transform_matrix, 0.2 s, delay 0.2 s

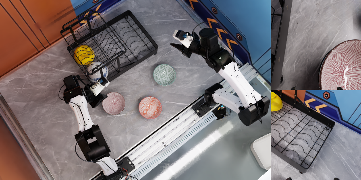R 301 -271 276, 85 28 -45, 42 -88 24, 39. L 342 128 113, -4 -63 -78, -100 -3 8, 42. Camera -53 215 1426, 23 -17 -96, -60 -80 0
right matrix: 0.327 0.417 0.848 0.301 0.393 -0.876 0.279 -0.271 0.859 0.242 -0.451 0.276; gripper: 0.039
left matrix: 0.075 -0.996 -0.040 0.342 -0.776 -0.033 -0.630 0.128 0.626 0.079 -0.776 0.113; gripper: 0.042

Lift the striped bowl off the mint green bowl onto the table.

right matrix: 0.334 0.419 0.845 0.300 0.393 -0.876 0.279 -0.271 0.857 0.239 -0.457 0.275; gripper: 0.040
left matrix: 0.061 -0.996 -0.065 0.334 -0.756 -0.004 -0.654 0.110 0.651 0.089 -0.754 0.091
